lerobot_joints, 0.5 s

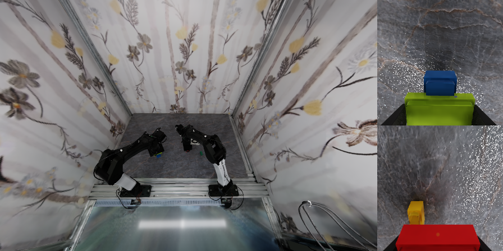R joints 38 121 97 -66 0 118, 312 -51 58, -2 -1 -100, -98 -18 2, 63. L joints -29 90 61 -56 -7 -57, 260 189 79, 14 9 -99, 45 -89 -2, 62. Camera -127 -53 900, 63 -1 -78, -1 -100 1
{"right_j1.pos": 38.1, "right_j2.pos": 121.0, "right_j3.pos": 96.6, "right_j4.pos": -66.2, "right_j5.pos": -0.5, "right_j6.pos": 118.2, "right_grip.pos": 66, "left_j1.pos": -29.1, "left_j2.pos": 90.3, "left_j3.pos": 60.8, "left_j4.pos": -56.0, "left_j5.pos": -7.5, "left_j6.pos": -56.7, "left_grip.pos": 66}

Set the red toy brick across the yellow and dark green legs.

{"right_j1.pos": 38.1, "right_j2.pos": 121.0, "right_j3.pos": 96.6, "right_j4.pos": -66.2, "right_j5.pos": -0.5, "right_j6.pos": 118.2, "right_grip.pos": 23, "left_j1.pos": -28.6, "left_j2.pos": 90.3, "left_j3.pos": 62.4, "left_j4.pos": -57.0, "left_j5.pos": -7.2, "left_j6.pos": -55.9, "left_grip.pos": 22}
